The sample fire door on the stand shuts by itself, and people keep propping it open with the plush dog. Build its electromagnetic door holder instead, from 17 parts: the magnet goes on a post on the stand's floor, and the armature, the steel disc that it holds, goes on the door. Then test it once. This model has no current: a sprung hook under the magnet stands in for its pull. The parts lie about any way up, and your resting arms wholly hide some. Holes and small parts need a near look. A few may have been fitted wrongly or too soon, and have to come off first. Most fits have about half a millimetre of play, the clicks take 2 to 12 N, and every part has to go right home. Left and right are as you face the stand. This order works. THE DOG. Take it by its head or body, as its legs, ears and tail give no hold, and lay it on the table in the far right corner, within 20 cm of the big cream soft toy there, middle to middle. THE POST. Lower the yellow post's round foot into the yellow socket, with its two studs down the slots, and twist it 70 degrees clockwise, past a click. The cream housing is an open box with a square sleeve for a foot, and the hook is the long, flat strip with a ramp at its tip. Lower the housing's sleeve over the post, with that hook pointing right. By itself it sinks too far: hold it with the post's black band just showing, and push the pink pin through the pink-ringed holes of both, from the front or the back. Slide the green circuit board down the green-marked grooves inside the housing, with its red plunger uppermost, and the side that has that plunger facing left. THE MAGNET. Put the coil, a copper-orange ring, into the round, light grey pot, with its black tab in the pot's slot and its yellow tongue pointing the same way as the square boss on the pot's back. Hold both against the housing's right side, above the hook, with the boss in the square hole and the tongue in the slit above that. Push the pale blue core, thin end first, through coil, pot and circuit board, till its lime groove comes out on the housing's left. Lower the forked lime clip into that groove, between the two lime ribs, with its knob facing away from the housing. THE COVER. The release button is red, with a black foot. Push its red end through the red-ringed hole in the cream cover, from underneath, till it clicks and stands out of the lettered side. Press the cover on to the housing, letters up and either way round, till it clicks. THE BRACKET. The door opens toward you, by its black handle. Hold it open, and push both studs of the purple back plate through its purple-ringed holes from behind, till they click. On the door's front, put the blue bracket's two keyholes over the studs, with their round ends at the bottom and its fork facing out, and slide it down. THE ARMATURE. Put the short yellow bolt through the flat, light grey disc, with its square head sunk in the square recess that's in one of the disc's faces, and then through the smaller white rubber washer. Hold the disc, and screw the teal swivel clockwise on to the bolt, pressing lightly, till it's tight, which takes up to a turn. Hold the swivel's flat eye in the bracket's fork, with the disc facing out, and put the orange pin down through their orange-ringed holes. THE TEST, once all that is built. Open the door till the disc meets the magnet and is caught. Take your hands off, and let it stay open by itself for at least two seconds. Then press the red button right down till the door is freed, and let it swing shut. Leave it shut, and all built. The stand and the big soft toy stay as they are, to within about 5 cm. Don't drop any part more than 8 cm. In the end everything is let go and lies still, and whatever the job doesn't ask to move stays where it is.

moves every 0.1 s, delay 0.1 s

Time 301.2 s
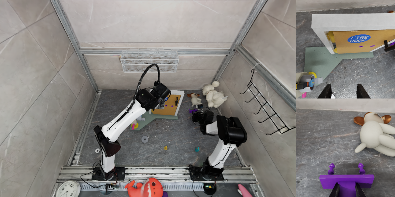C550 R598713394489544589599500513022 L514647368516577562598494482033

L544504514511499498500
L535505513509499499500
L538508511509500499500
L539509512510500500500
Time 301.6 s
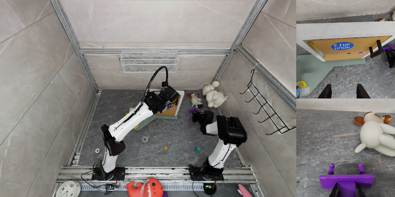C550 R598713394489544589599500513022 L525646369519571568598494480033

L545508513512501500500
L550513513512501500500
L551517511511502500500
L546517511511502500500
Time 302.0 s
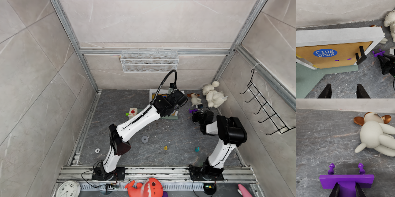C550 R598713394489544589599500513022 L537648371522564574597494477033

L534521515508501502500
L523523517505500503500
L516525518503500503500
L513525516501500503500
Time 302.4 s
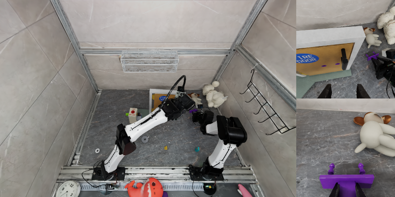C550 R598713394489544589599500513022 L547652372524559577596495473033

L509521514501499503500
L506522514500499504500
L504522513499499504500
L503521513499500504500
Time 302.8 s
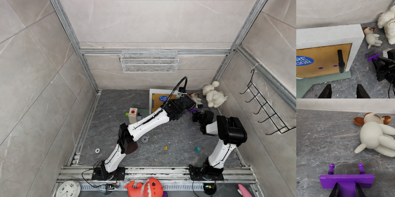C550 R598713394489543589599500513022 L549655374524559577596496473033

L503521513499500504500
L503522512499500504500
L505525512498500504500
L505523510498501503500
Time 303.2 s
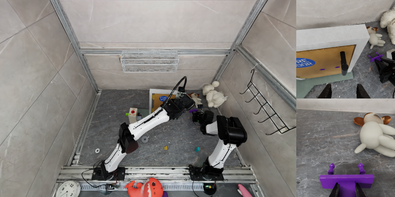C550 R598713394489543589599500513022 L548656375522560577597498474033

L505521508498501503500
L505518507
L506518506
L506518505
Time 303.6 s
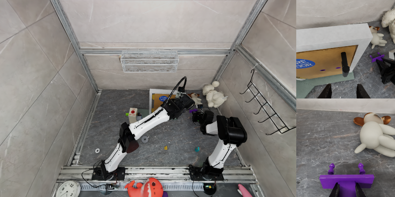C550 R598713394489543589599500513022 L548658376521560577597498474033

L506518505
L505516505
L503511504
L502504502
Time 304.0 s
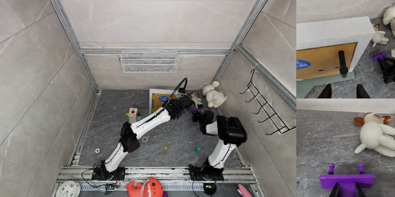C550 R598713394489543589599500513022 L549662377521562576596500474033

hold
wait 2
L501501502
L503503506501500499500
L503506510
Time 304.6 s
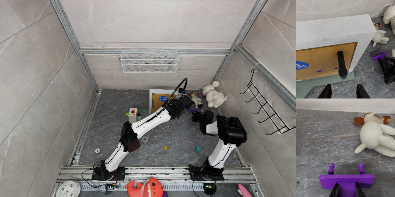C550 R598713394489543589599500513022 L550662378521562576596500473033

L503509512
L502510511
L502510510
L502509508
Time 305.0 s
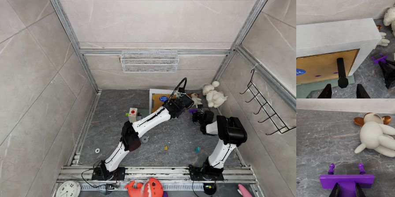C550 R598713394489543589599500513022 L550664381521561576596499474033

L502507507
L502505506
L502504506
L502505506
